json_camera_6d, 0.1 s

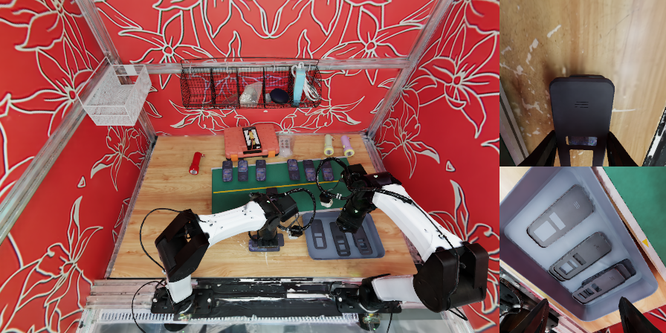R 336 192 780, 2 61 80, 59 -65 48, 69. L 63 263 809, 7 58 81, 2 81 -59, 47. Camera 864, -2 -61 -79
{"right": {"position": [0.336, 0.192, 0.780], "rotation": [-0.810, -0.457, 0.368, 0.587, -0.651, 0.482], "gripper": 0.069}, "left": {"position": [0.063, 0.263, 0.809], "rotation": [0.998, -0.056, -0.042, 0.021, 0.810, -0.586], "gripper": 0.047}}

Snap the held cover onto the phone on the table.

{"right": {"position": [0.336, 0.194, 0.780], "rotation": [-0.807, -0.454, 0.378, 0.591, -0.642, 0.488], "gripper": 0.070}, "left": {"position": [0.055, 0.277, 0.816], "rotation": [1.000, -0.025, 0.000, 0.020, 0.785, -0.619], "gripper": 0.003}}
